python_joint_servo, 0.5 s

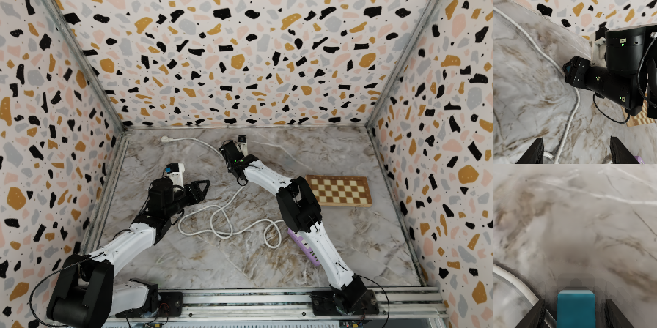R joints 37 148 122 -31 27 34, 532 12 26, 67 -6 -74, -9 -100 0, 53. L joints -16 74 31 17 18 -36, 351 153 152, 75 -53 -41, -17 -75 64, 59. Camera -122 -4 964, 57 0 -82, -1 -100 -1
right.servo_j([0.652, 2.577, 2.135, -0.541, 0.476, 0.601])
right.gripper.move(0.053)
left.servo_j([-0.279, 1.287, 0.539, 0.305, 0.310, -0.633])
left.gripper.move(0.059)

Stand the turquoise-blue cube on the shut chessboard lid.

right.servo_j([0.652, 2.578, 2.131, -0.537, 0.467, 0.597])
right.gripper.move(0.048)
left.gripper.move(0.058)
